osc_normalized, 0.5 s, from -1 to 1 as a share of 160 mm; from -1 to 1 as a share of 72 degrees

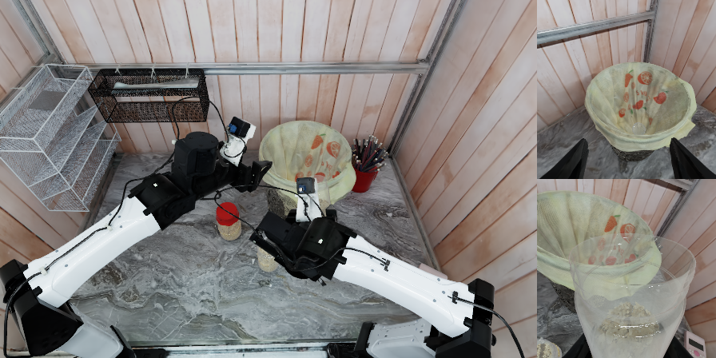R 255 -179 315, 85 -34 -40, -22 -92 31, 56. L 360 -35 384, 70 -64 -32, -67 -74 1, 74. Camera -121 -57 885, 64 -1 -77, -3 -100 -1

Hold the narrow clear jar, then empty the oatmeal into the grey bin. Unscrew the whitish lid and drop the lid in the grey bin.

[0.683, -0.226, 0.514, -0.336, 0.135, -0.091, 0.07, -0.109, 0.831, -0.165, 0.089, 0.123, 0.178, -0.60]
